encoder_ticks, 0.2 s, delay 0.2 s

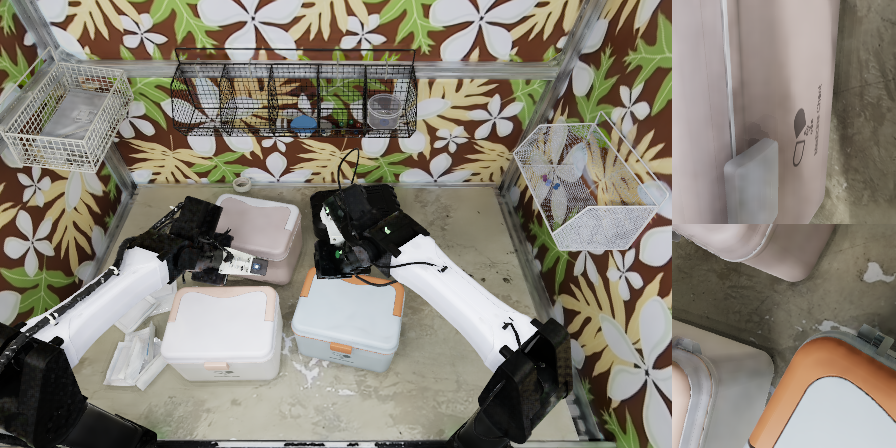R joints 35 93 89 -54 -10 26, 311 -34 221, 30 45 -84, 28 -88 -37, 0. L joints -20 88 70 -39 -1 82, 369 174 154, 49 -16 -86, -84 18 -51, 0. Camera -106 -59 876, 63 0 -78, 0 -100 0
2451,3103,3059,1435,1929,2349,0,1819,3054,2841,1604,2037,2982,0

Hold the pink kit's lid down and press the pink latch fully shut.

2403,3352,3272,1637,1699,1974,0,1838,3129,2896,1575,2081,2993,0
